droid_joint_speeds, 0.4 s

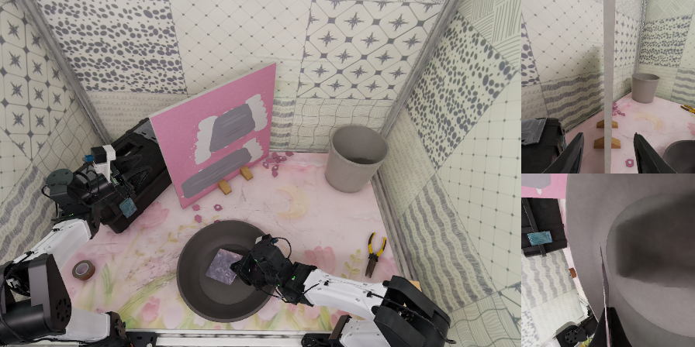R joints 54 75 30 6 -9 85, 189 -3 92, 33 71 -62, -30 -54 -79, 2. L joints 15 84 48 44 65 -6, 399 259 304, 65 -76 7, -76 -65 0, 52. Camera -104 -54 903, 62 -2 -78, 0 -100 3

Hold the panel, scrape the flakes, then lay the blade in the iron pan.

[0.02, 0.10, -0.08, 0.18, 0.02, 0.03, 1.00, 0.00, 0.00, 0.00, 0.00, 0.00, 0.00, 0.43]
